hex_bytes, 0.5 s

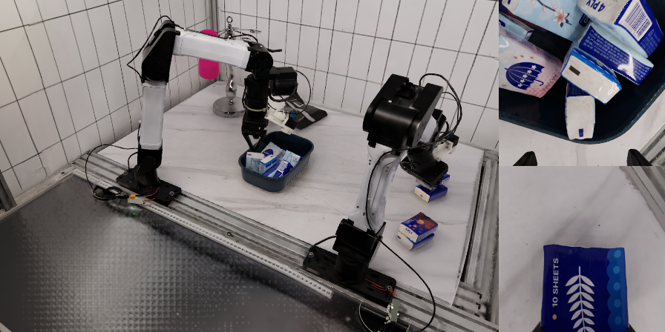R 505 662 838, 50 82 29, 51 0 -86, 41. L 20 592 924, -2 100 -2, -13 -2 -99, 66. Camera 718, 0 59 81, 100 -1 0

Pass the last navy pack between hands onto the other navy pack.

7FB8027FB80D8027FE9A38048068037E87FD7FB414
